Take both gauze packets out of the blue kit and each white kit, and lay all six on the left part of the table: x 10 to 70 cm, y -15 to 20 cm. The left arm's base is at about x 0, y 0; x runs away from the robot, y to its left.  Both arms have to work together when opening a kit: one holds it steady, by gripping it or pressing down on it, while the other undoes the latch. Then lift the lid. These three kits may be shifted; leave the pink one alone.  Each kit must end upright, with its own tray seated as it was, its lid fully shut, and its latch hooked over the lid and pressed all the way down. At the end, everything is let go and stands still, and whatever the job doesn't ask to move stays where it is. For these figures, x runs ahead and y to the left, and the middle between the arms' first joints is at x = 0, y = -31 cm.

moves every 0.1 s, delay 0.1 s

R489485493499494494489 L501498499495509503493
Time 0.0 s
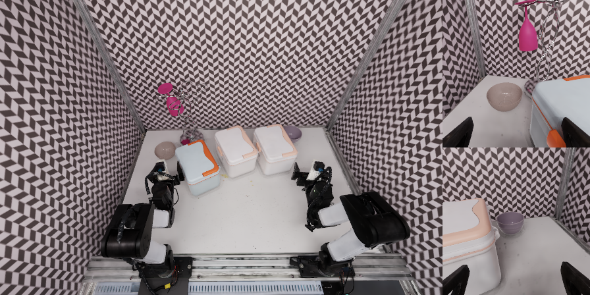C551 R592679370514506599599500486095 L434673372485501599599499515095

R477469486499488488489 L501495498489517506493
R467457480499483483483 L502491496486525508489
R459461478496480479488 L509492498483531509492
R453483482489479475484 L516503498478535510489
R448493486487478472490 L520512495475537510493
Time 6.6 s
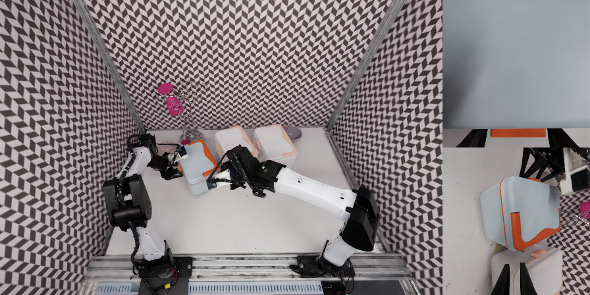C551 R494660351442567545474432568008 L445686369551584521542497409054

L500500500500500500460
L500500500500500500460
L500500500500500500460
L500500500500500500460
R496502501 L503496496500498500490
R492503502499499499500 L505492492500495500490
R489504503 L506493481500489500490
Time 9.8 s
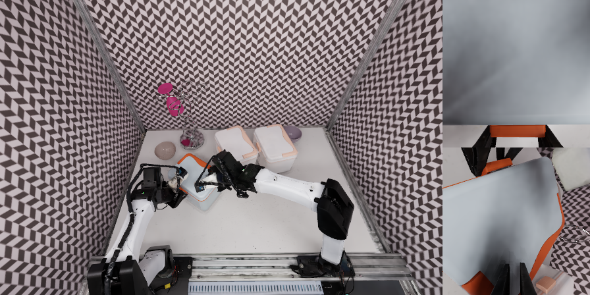C551 R481671354439567542471431567008 L453686341537581546580497440042

R507518492496497494500
R507518492496497494500
R508518492496497494500
R508518492496497494500
R508517492496498494500
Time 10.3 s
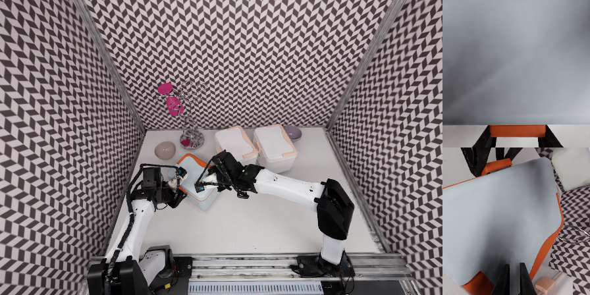C551 R481671354438566542471431566008 L453686341537581546580497440042

R507517492495498494500
R507516493495498495500
R506515494495499495500
R506515494496499495500 L498501498494499504490
R506515494496500495500 L497501496488499508490
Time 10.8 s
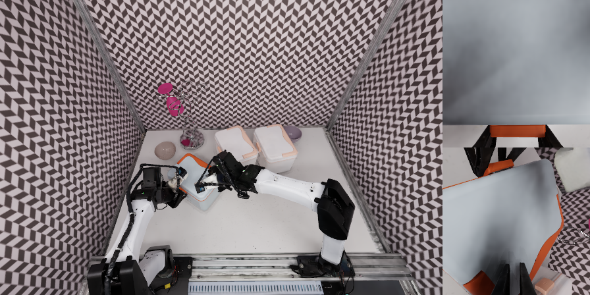C551 R481671354438566542470430565008 L453686341537581546580497440042

R506515494496500495500 L496500495484499511490
R506515495496500495500 L497500495482499512490
R507515495496500495500 L497499494482499512490
R507515495496500495500 L497498493482499513490
R507515495496500495500 L497498493482499513490
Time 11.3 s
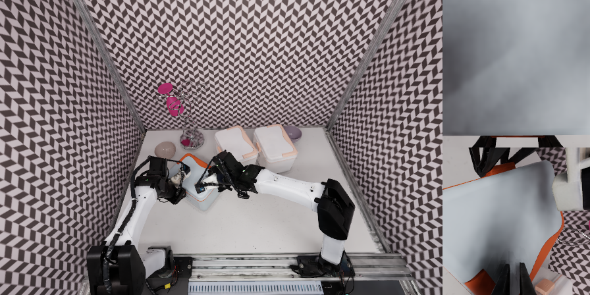C551 R481671353437566541469431565008 L452686341526592530580497440042

R507515496496501495500 L497497493482499513490
R506514496496501495500 L497495493483499512490
R506514496496501495500 L497493493485499511490
R507514496496501495500 L498492495491499507490
R507514496496501495500 L499490497496499503490
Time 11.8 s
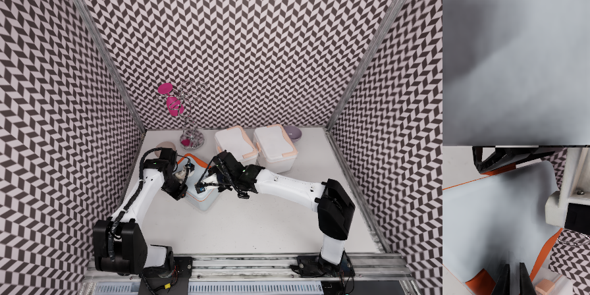C551 R481671353437566541469431565008 L451685339512599511581497441042

R506514496496501495500 L500491498503499498490
R507514496497501495500 L500491499507500495490
R507514497497501495500 L503491504515501489490
R507515497497501495500 L507491509521503485490
R507514498497501495500 L508492510523504483490
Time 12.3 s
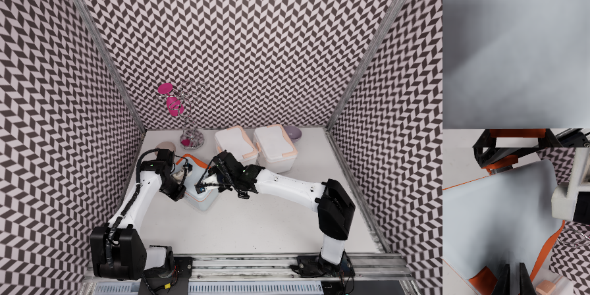C551 R480671353437566540469431565008 L450683338515597516582497443042

R507514499497502495500 L509492511524504483490
R507514499497502495500 L509492510524505483490
R507515499497502494500 L510492510524505483490
R507514499497502495500 L510491511524505483490
R507514499497502495500 L510491511524505483490
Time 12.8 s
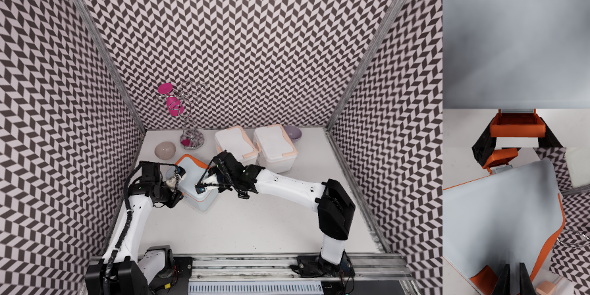C551 R480671352436566539469431566008 L450683338532586541582497442042

R507514499497502494500 L509490511524505484490
R507514499497502494500 L509490511524505484490
R507514499497502495500 L508489511525505484490
R508514499497502495500 L508488510526505483490
R507514499497502494500 L508486510526504484490
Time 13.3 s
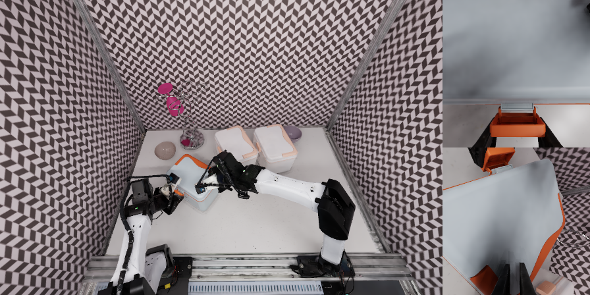C551 R480671352436566539469431566008 L450685338545566560581498442042

R507515499497502494500 L507485510525504484490
R507514499497502495500 L506486509524504485490
R507514499497502495500 L505486508523504486490
R507514499497502495500 L504490505519503488490
R507514499497502494500 L503496503515502489490
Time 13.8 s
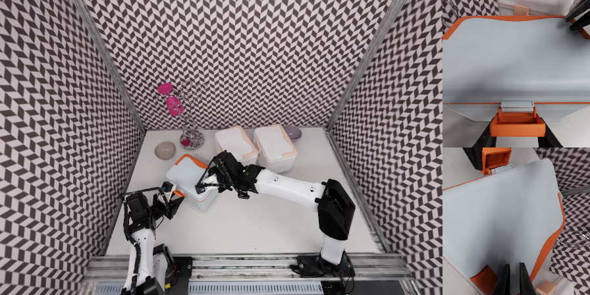C551 R480671352436566539469431566008 L450686339554541574581499441042

R507515499497502494500 L503495502510502493490
R507514499498502494500 L503495502506502495490
R507514499498502495500 L503495502503502497490
R507514499497502495500 L503495502502502498490
R508515499497502494500 L502495502502502498490
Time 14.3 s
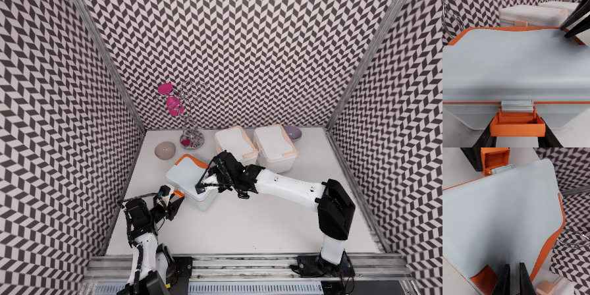C551 R480671352436566539469431566008 L451686339556531577581499441042

R507514499497502494500 L502495501
R507514499498502495500 L502495501
R507514499497502495500 L502495501
R508514499497502494500 L502495501
R507514499498502494500 L502495500
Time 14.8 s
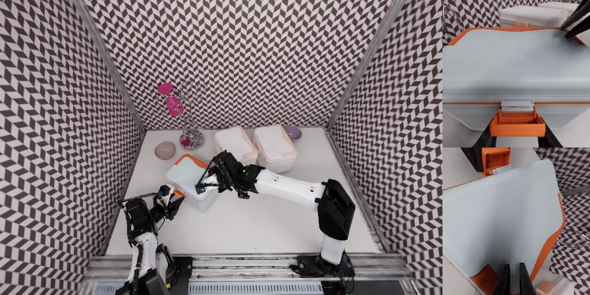C551 R480671352436566539469431566008 L450686340557530577581499441042

R507514499498502495500 L502495500
R507514499497502495500 L502495500
R507515499497502494500 L502496500
R507515499497502494500 L502496500
R507514499497502495500 L502496500
R507515499497502495500 L502497500
R507515499497502495500 L502498500
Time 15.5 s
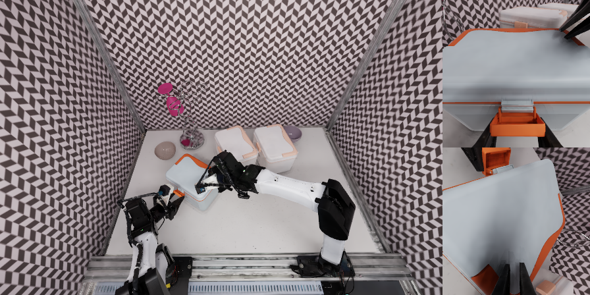C551 R480671353436566540469431565008 L451686340557529577581499441042

R507515498497502495500 L502498499
R507515498497501495500 L502499499
R506515498497501495500
R506515498497501495500
R506515498497501495500 L502500499499501500521
R506515497497501495500 L502500499499501500521
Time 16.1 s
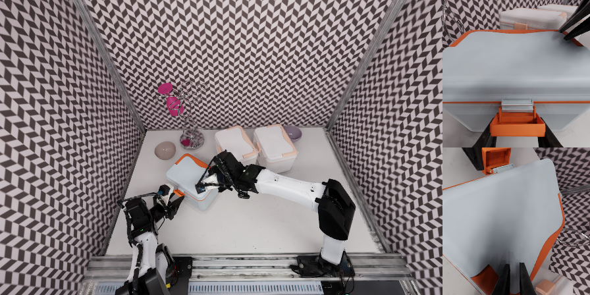C551 R481671353437566540469431565008 L451685340557529577581499441043

R506515497497501495500 L502500499499501500519
R506514498497502495500 L499501501502501505500
R506514498497502495500 L497502502504500507500
R506514498497502495500 L497502502504500507500
R506514498498502495500 L497507498494500512500
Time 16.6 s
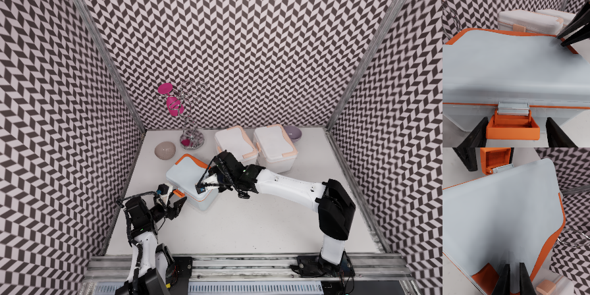C551 R481671353437567540469431566008 L452684339559528576580491441062

R506514498498501495500 L496513494485499516500
R506514498497501495500 L494510494480498518500
R506514498497502495500 L495512492478498518500
R506514498497502495500 L494514490476498518500
R506514498497502495500 L494515489475498518500
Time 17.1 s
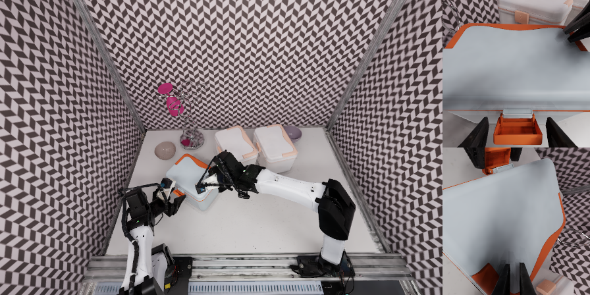C551 R481671353437567540469431566008 L451682340553546571581496441062

R506514498497501495500 L493514489475498518500
R506514499497502495500 L492513489476498518500
R506514498497502495500 L491512488476498518500
R506514498497501495500 L491509488477498518500
R506514498497502495500 L491508488477498518500
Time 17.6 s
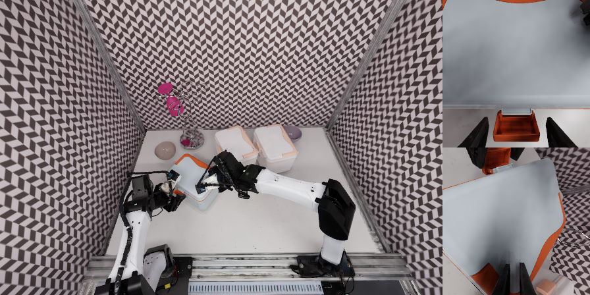C551 R481671353437567540469431566008 L450682339543572555581495442062

R506514498497501495500 L490507488477498518500
R506514498497501495500 L489507487476497518500
R506514498497501495500 L489506487476497518500
R506514498497502495500 L492504490478498516500
R506514498498502495500 L494502493480499515500
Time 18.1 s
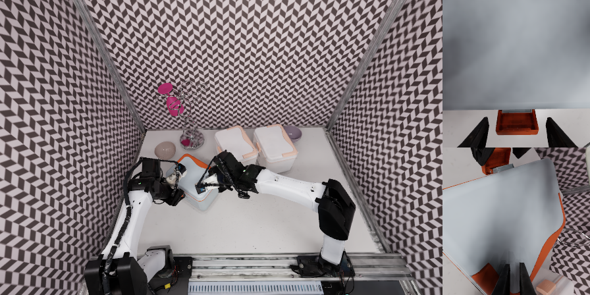C551 R481671353437567540469431566008 L450681339529589534581496441062

R506514498497502495500 L496502497486499512493
R506514498497501495500 L499504499490498508493
R506514499497502495500 L500505500494498506495
R506514498497501495500 L501504503495498504500
R506514498497502495500 L500503503497498504500
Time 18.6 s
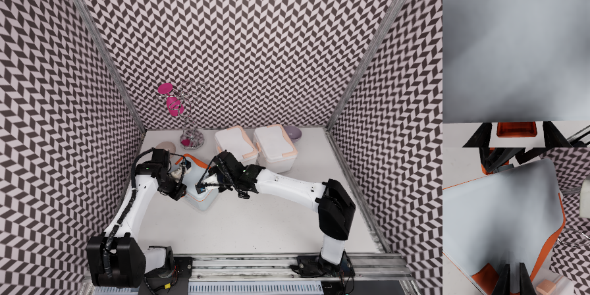C551 R481671353437567540469431566008 L451680341521595523581496442055

R506514498497502495500 L498503501498499503500
R506514498498501495500 L498503501
R506514498497502495500 L498502501
R506514498497502495500 L498502501
R506514499497502495500 L498502501
R506514498497501495500 L499502501
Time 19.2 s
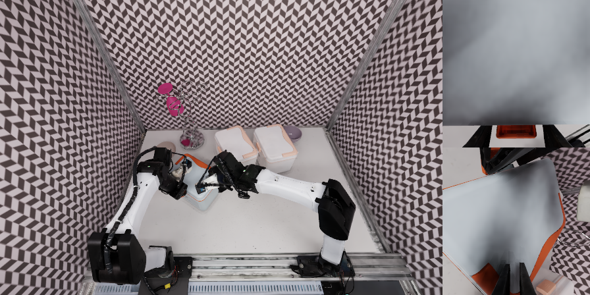C551 R481671353437567540469431566008 L451680341519596521582496443055

R506514498497501495500 L499502501
R506514498497502495500
R506514498497502495500
R506514498497502495500
R506514498497501495500
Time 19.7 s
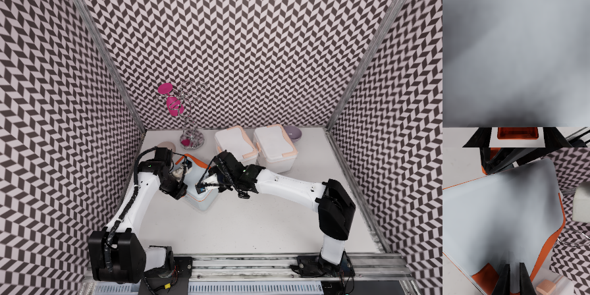C551 R481671353437567540469431566008 L451681341518596520582497443055

R499495501498503498500 L500500501500500500471
R492476502499505501500 L500500501500500500471
R495471499501509508512 L501500500500500500484
R495468498505513516512
R499465498509516524519
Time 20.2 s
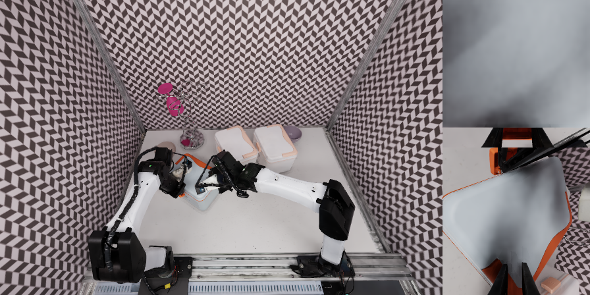C551 R482671350440570539469435569015 L451681341518596520582497443030

R502463495510517527513
R503462497511518530519 L500500500500500500506
R499453502513520533512
R496433507517522540518
R493418509520522544512
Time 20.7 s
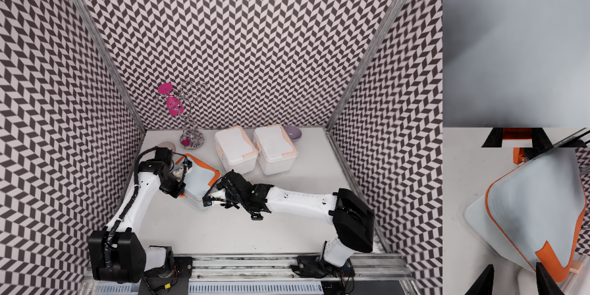C551 R490679341440564548486432572045 L451681341518596520582497443030

R495414508520522546518
R498417508519523546512
R496422512516519540507
R494426515514514534500
R493428517512510529500
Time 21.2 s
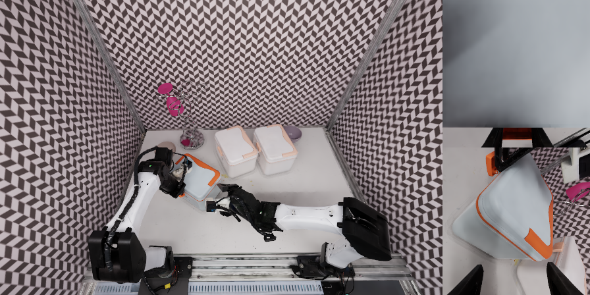C551 R492675337437542565514424563065 L451681341518596520582497443030

R494434514510508525500
R495440512509507523500
R495442511509506521500
R494446509508505520500
R493454507507503517500
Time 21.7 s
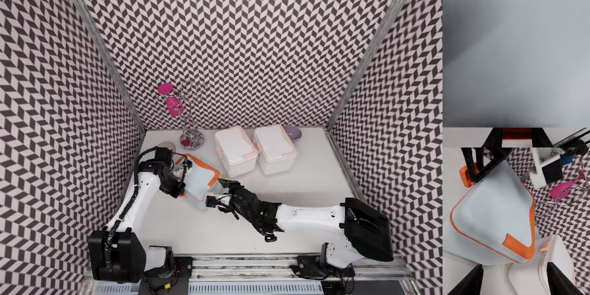C551 R492668340437533571526423558065 L451681341518596520582497443030

R493464505505501513500
R493474503504500510500
R495483501503500507500
R497491501502500504500
R498497500
